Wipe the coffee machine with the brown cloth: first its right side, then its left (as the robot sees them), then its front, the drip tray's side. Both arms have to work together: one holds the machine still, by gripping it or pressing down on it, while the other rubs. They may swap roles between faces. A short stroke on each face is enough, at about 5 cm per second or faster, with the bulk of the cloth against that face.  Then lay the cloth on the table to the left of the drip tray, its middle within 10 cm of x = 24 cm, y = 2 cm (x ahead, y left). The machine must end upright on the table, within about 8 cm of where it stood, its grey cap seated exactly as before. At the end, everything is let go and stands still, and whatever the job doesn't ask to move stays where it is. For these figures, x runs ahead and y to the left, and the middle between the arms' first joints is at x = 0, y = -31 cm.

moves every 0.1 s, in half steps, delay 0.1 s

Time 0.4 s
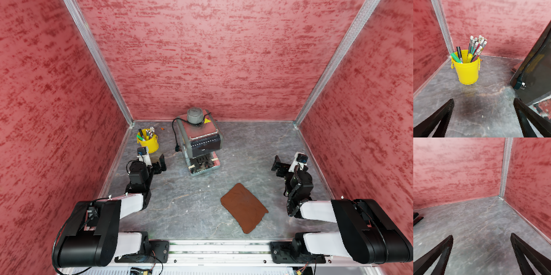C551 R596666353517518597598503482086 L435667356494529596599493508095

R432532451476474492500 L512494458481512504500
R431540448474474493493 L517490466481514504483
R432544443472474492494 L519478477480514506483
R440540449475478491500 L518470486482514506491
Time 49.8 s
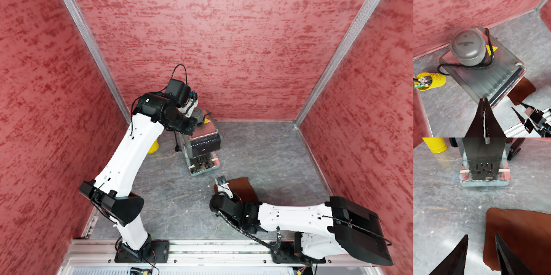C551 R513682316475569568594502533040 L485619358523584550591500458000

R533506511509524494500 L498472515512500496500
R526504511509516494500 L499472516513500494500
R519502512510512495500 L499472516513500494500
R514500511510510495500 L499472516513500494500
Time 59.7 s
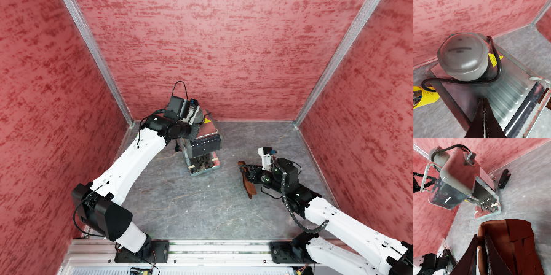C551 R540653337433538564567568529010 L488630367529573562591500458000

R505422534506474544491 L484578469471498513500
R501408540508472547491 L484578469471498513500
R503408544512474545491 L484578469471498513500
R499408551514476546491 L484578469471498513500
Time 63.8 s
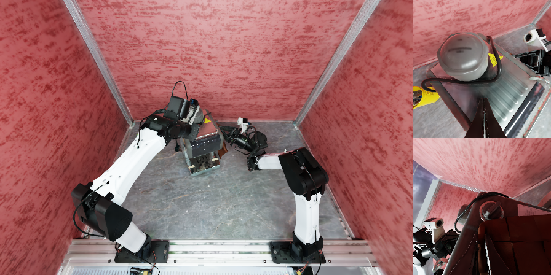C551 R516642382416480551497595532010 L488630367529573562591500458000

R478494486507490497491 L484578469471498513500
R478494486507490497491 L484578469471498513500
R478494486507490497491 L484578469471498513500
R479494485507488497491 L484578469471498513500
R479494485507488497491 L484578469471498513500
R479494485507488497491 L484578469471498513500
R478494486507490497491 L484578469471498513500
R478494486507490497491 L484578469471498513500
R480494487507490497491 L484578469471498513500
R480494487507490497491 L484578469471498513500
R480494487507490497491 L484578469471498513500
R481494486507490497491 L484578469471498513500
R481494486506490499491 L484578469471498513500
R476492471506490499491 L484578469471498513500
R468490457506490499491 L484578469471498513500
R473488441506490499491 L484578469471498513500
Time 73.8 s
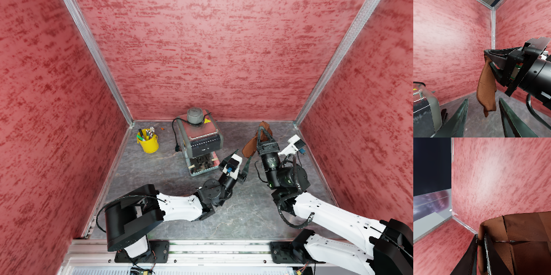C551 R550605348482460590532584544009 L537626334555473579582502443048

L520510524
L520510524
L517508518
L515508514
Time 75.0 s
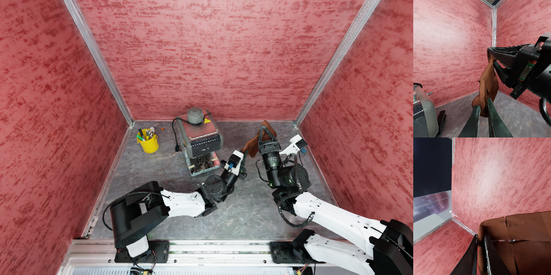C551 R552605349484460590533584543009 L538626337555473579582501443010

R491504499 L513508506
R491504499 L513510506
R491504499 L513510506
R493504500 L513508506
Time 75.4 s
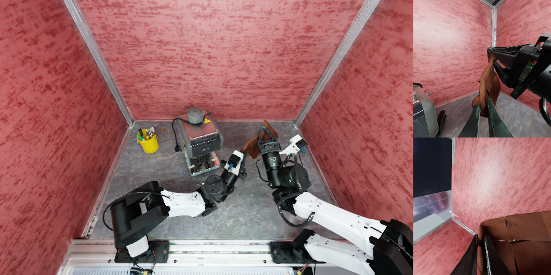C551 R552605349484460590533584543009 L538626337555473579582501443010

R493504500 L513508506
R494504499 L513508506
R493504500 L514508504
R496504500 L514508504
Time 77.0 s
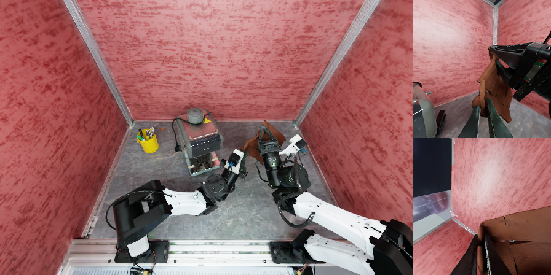C551 R552605349484460590533584543009 L539627339554473580583500444010

R496504500 L507504497
R496504500 L507504497
R496504500 L507504497
R496504500 L507504497
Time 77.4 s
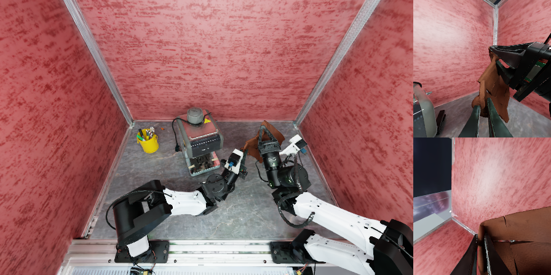C551 R552605349484460590533584543009 L539627339554473580583500444010

R496504500 L507504497
R496504500 L507504497
R496504500 L507504497
R497504501 L506502499
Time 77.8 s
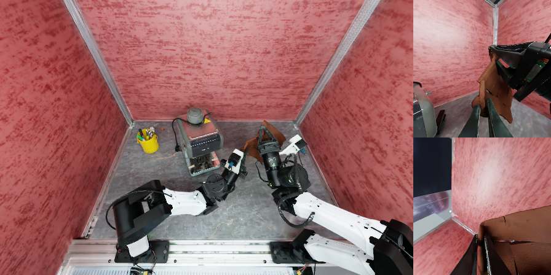C551 R551605349483460590533584543009 L539627339554474580583500444010

R497504501 L504502498
R497504501 L504502498
R497504501 L504502498
R497504501 L504502498
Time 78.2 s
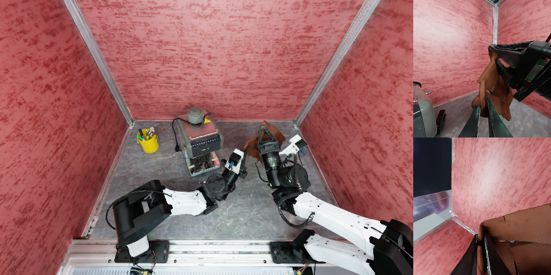C551 R551605349483460590533584543009 L539627339554474580583500444010

R497502501 L504500498
L504502498
L502500497
L502500497
L502500497
L502500497
R501510506492500505492 L505504496491502506491
R505518510485500509492 L505506496486502510491
R513530517474500519492 L503510495474502519491
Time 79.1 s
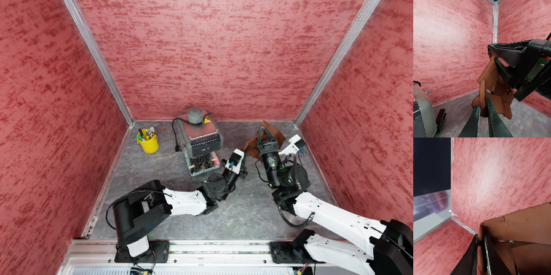C551 R551607349482463591532585541009 L539629339555478581583500444009

R521534523467502527492 L504508490466502524491
R525542528459504531492 L506510487461502528491
R528550534456506534492 L508514484458504530491
R528560534451508533492 L511522479457506532491
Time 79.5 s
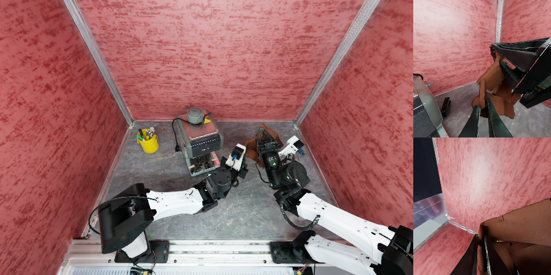C551 R552611351484475596520594528009 L539629341554499584584501446009

R529566532451508533492 L510526476455506531491
R528568527451508533492 L510524473456508529491
R526566523453508534492 L507518469454508528491
R523564519453508534492 L507514469455508526491
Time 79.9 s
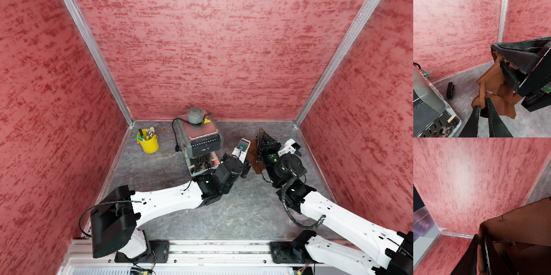C551 R555621355488498599506600503009 L539634341550528582585504447009

R521558515456506534492 L507510469455510524491
R516560512456506534520 L511514471456510522491
R509566508456502534520 L511522479455508524491
R503524483468502525516 L507522485467506515491
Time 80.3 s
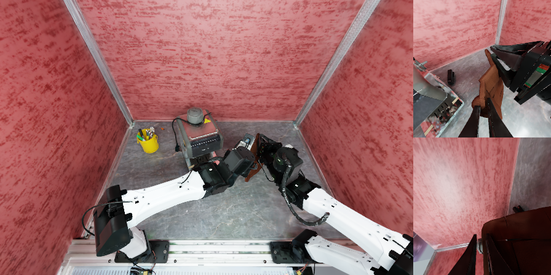C551 R555631356485519597491597480027 L542633337550551570581502442009

R521476466483510516500 L490524494481498512491
R531454472497516508500 L479520499490494508491
R528438489511508497500 L460508508494504510491
R517434511518496490500 L439504511492516514491
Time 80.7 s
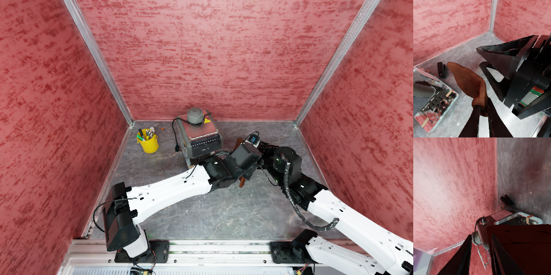C551 R553631351479528594486594469028 L542638334549562561578500438009

R508442529520486479492 L421498514489526517491
R501442540524480473492 L409490510489532517491
R494442551528476470491 L411486499489538517491
R488442554531472470500 L415490492490542520491
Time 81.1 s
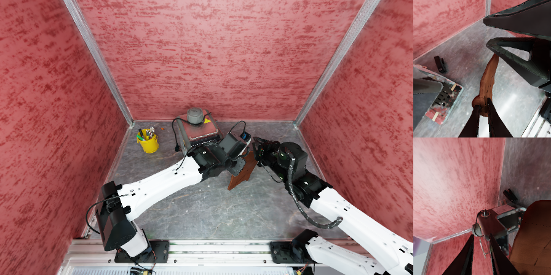C551 R549628353466528590499596470019 L530640336550573547569499427009

R487436555534470472493 L418492489489544521491
R485428554537470471500 L420486485490546520491
R489428552537472474494 L414484479493530515491
R491430549536476476500 L408490473496512514491
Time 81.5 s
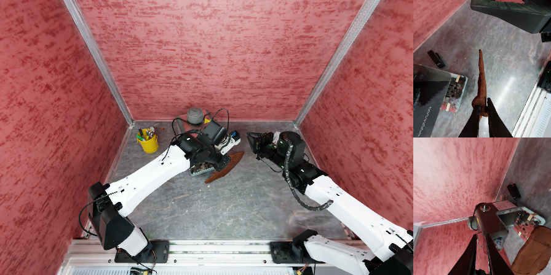C551 R542624359448526581518596480009 L517641335550582528553496415009

R498438546534482479500 L409494472498498511491
R500442545533484478500 L403494470501488510491
R502446546532484480500 L398496474501482510491
R505450548530486479500 L401500478501480510491
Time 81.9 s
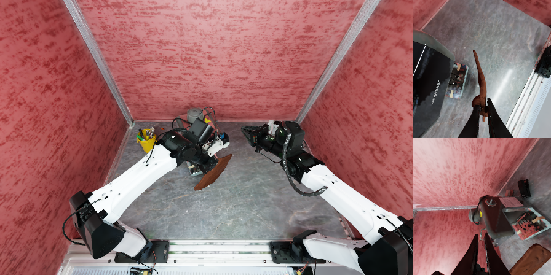C551 R537620362437524574526596491008 L506640330547585525554495416009

R505460545528486477492 L399500480502478513491
R501468543526486476492 L398504479502476513491
R501472543525488478500 L399506480500476514491
R500478542525488478500 L395506479500474514491
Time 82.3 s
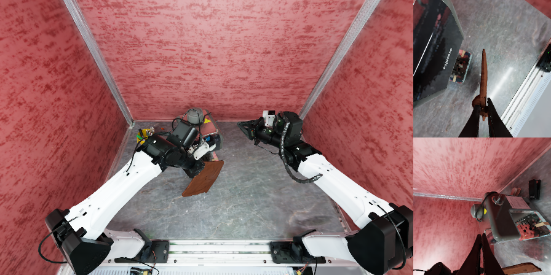C551 R532617365428524565534594502000 L494640325542587526561494421009

R500482542526486476500 L393506478500474514491
R502484542526488476500 L396510478501476517491
R500488542526486476500 L392510485501474517491
R496492540526486476500 L389510492500474519491
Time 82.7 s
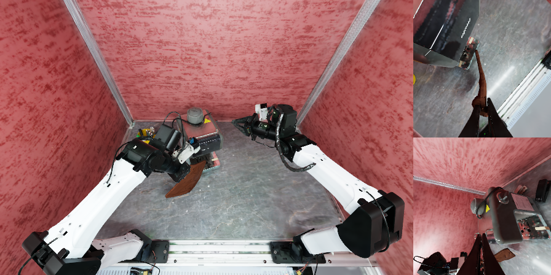C551 R527617367421526555540591514000 L480640322536589528570494429009

R496496540525488478500 L393512497498474518491
R492500540526484476500 L399512515499468516491
R485504540529482473500 L404512530500462514491
R493500538525488478500 L425510529504468512491
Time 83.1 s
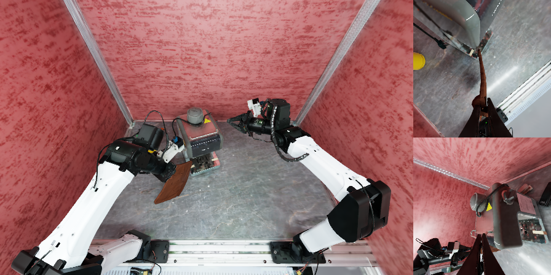C551 R522618369415530544544586526000 L466640323529591530581494441009

R491506534525486478500 L432508545504466512491
R487508532525484475500 L435508559503462511491
R488506538524486477500 L435506566504462509491
R481512538525482475500 L446498575512464503491
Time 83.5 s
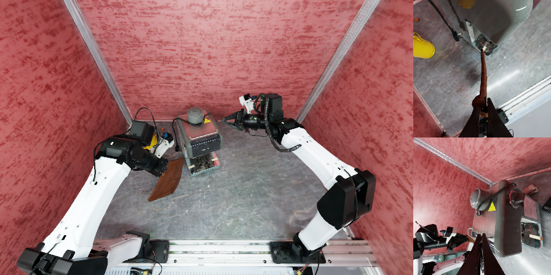C551 R516618371412534534546580539000 L459642329522593530588494454009

R478520536525478471500 L458492580520466494491
R472526537526474469500 L469488584529470483491
R472534534526472469500 L480488584536476473491
R481554531519482474500 L495490580540484466491
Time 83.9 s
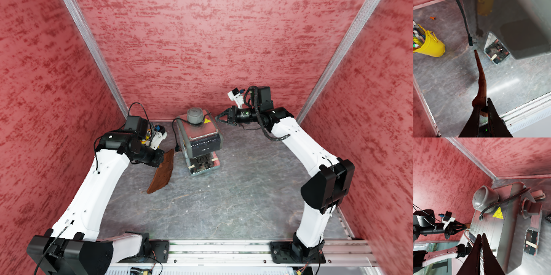C551 R508619373411539522544572554000 L455642339525588540593490465009

R489570529514494481500 L505490576540488462491
R503568525510504485500 L515478575546490460491
R509556531511508490500 L519468575550488458491
R516540538514512492500 L527466571544490466491
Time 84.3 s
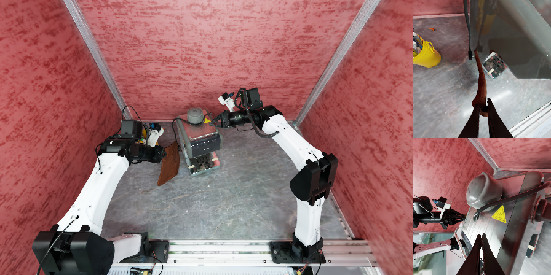C551 R505628371411544514544570557000 L457646347539577551591475467009

R518534539516512493500 L529464570540490473491
R521542534512512491500 L535462564533490485491
R525548528509512489500 L541472559524492491491
R530562523504512486500 L540484549517492496491
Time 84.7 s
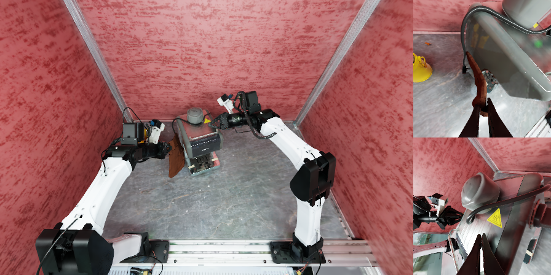C551 R504629373410541517542567561000 L464643354547565559588468464009

R534574521500512481500 L527490543513488498491
R535582519497512479500 L515484540515486502491
R532574520496514481500 L502478534517486503491
R535580519492516479500 L499478535516486505491
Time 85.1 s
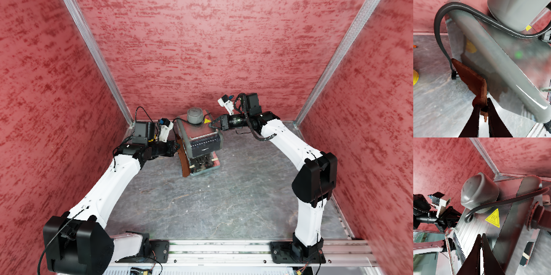C551 R505630373410539518541564565000 L471645356549565558587467464009

R537586520490516478500 L498478534514486504491
R538594519487516475500 L503478533514488504491
R539598520485516474500 L509476531515490502491
R541604518484518473500 L514474530516494501491
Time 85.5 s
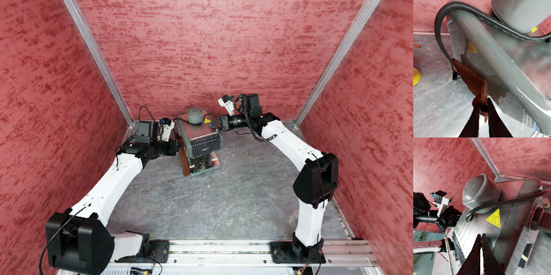C551 R505630373409538518540562568000 L471646358545567560589468468009

R543610518482518472500 L520474532517496499491
R542610519479518473500 L520472529517498499491
R542610519477518472500 L519470526518498497491
R542610519476518474500 L517466525519500496491
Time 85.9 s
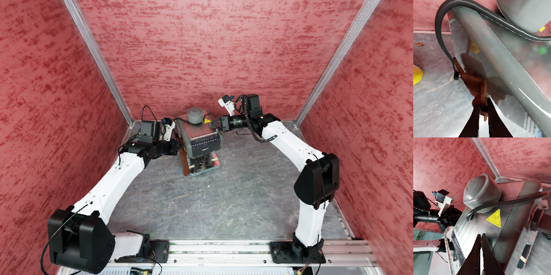C551 R505630373409538519540561569000 L471647358542568560591470471009

R542610519476518474500 L517466525519500496491
R542610519475520472500 L517464525519502496491
R542610519475520472500 L516464524519502496491
R542612519475520472500 L516464524519502496491
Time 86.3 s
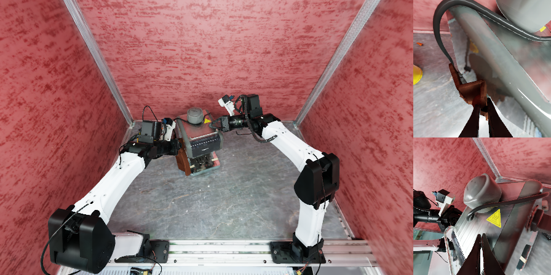C551 R505630373409537519539560570000 L471647359542568560591469471009

R542610519475520472500 L516464524519502496491
R542610519475520472500 L516464524519502496491
R542612519475520472500 L516464524519502496491
R542610519475520472500 L516464524519502496491
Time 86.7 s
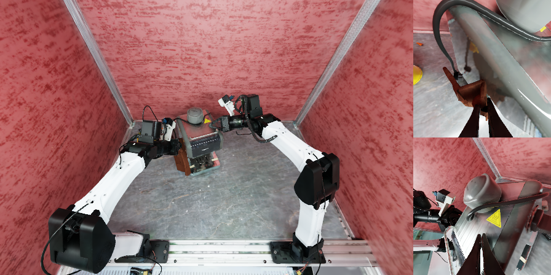C551 R505630373409537519539560570000 L471647359542568560591469471009

R542610519475520472500 L514464523519502496491
R542610519475520472500 L514464523519500496491
R542610519475520472500 L514466523519500496491
R542610519475520472500 L514466523519502496491
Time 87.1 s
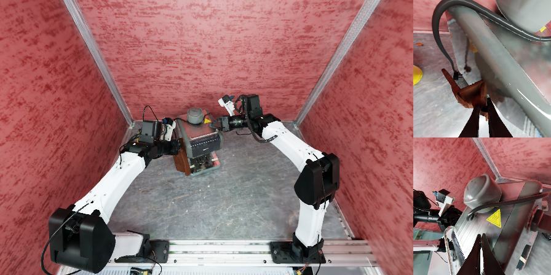C551 R505630373409537519539560570000 L471647359542568560591470471009

R542610519475520472500 L512466522519502496491
R542610519475520472500 L512466522519502496491
R542610519475520472500 L512466522519502496491
R542612519475520472500 L512466522519502496491
R542610519475520472500 L512466522519502496491
R542610519475520472500 L519460507519502496491
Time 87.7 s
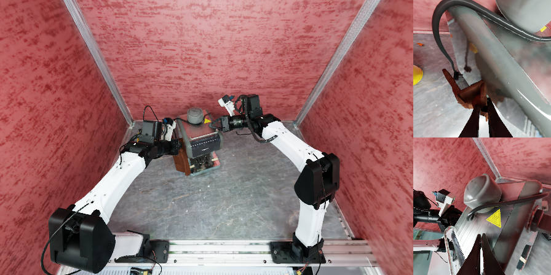C551 R505630373409537519539560570000 L471647359542568560591470471009

R542612519473520471500 L526456493519502496491
R542612519473520471500 L531456477519502496491
R542610519473520471500 L535456463519504493491
R542610519473520471500 L540458452517506492491
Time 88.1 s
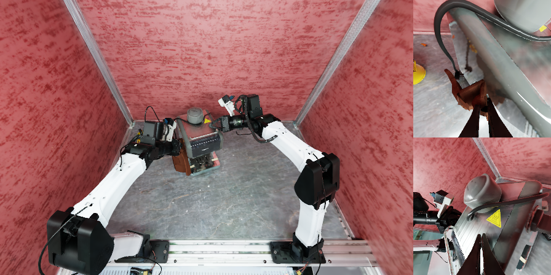C551 R505630373409537519539560570000 L472645356538568563592473473009

R542610519473520471500 L542464448514508490491
R541610518473520471500 L542470448511508490491
R541610518475520472500 L539476444509508489491
R538610519475518472500 L535482440510508492491
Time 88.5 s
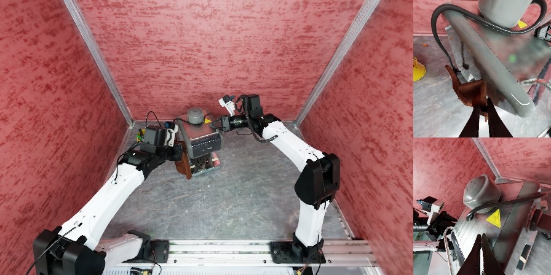C551 R505630373409537519539560570000 L475643349538566565592474472009

R536610518475518472500 L531484435510508492491
R536610518475518472500 L521490424514504497491
R536610518475520472500 L511494418519502500491
R536610518475520472500 L508502415523496505491
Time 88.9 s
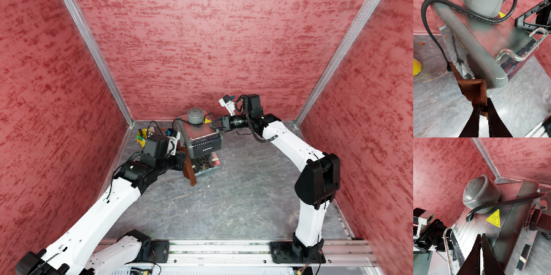C551 R505630373409537519539560570000 L480641337542563566591474466009

R536610518475518472500 L499506426527488510491
R536610518475518472500 L507516474528476515491
R536610518475518472500 L520520513531468519491
R536610518475518472500 L507514538525466513491
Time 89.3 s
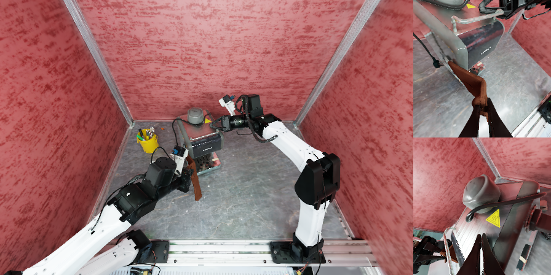C551 R505630373409537519539560570000 L489642323546556569588482456009

R536610518475520472500 L511514551526464511491
R536610518475520472500 L516510557527464510491
R536610518475520472500 L517496548529468506491
R536610518475518472500 L518496558527470505491
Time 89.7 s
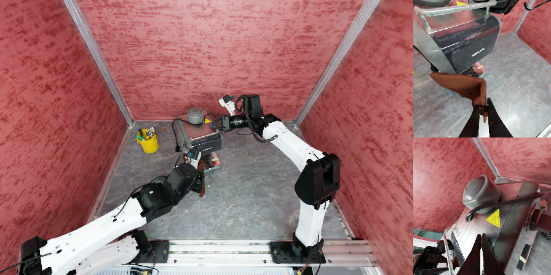C551 R505630373409537519539560570000 L499648327537556574591492460009

R536610518475518472500 L507486568528470504491
R536610518475518472500 L498480564527474502491
R536610518475518472500 L487474563522478499491
R536610518475518472500 L475468560520482498491
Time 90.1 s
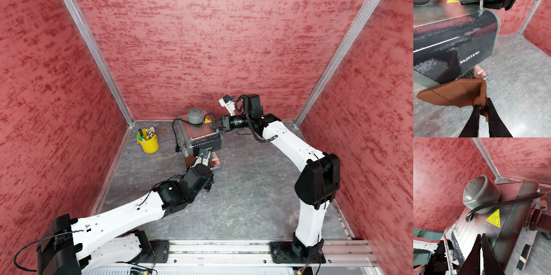C551 R505630373409537519539560570000 L503651333532552579593496464009

R536610518475520472500 L470468559517482499491
R536610518475520472500 L469476549514484500491
R536610518475520472500 L473482540511488502491
R536610518475518472500 L472484537509488501491
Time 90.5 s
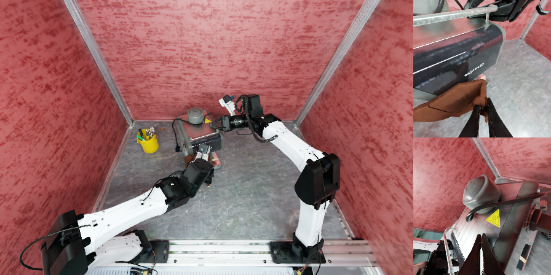C551 R505630373409537519539560570000 L503649339531549581594496466009

R536610518475518472500 L470484538509488501491
R536610518475518472500 L470486538509488501491
R536610518475518472500 L471486536509488501491
R536610518475520472500 L471486536509488501491
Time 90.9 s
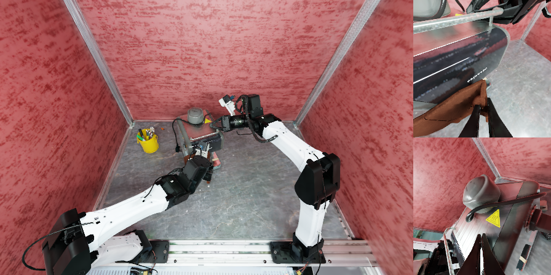C551 R505630373409537519539560570000 L502649342531549582594496467009

R536610518475520472500 L470486533509488501491
R536610518475520472500 L471486527509488501491
R536610518475518472500 L474484524508488503491
R536610518475518472500 L474486519508488503491
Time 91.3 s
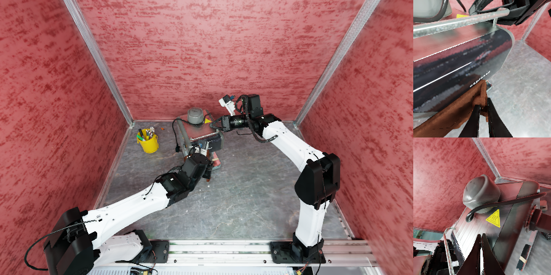C551 R505630373409537519539560570000 L501649343531549581594496466009

R536610518475518472500 L473486521508488503491
R536610518475518472500 L470490519508488503491
R536610518475520472500 L470490519508488503491
R536610518475520472500 L470490519508486503491
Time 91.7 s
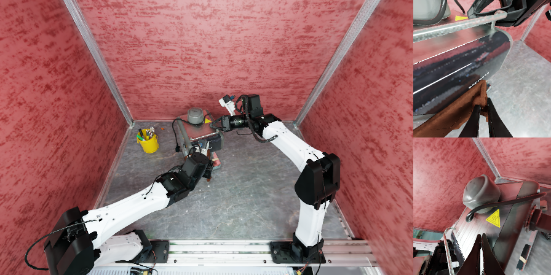C551 R505630373409537519539560570000 L502648343532549581594496466009

R536610518475520472500 L470490519508486503491
R536610518475518472500 L470490519508486503491
R536610518475518472500 L470490519508486503491
R536610518475518472500 L470490519508486503491
R536610518475518472500 L470490519508486503491
R536610518475518472500 L472490515508486503491
